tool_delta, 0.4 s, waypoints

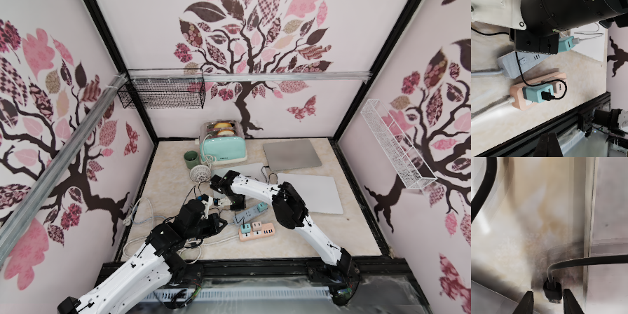R 21 864 410, 25 96 10, -1 -10 100, 27. L -50 718 267, 68 64 36, 69 -72 -1, 0. Camera 883, -1 77 64, 100 1 0

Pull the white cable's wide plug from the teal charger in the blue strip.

R487512408488536535500
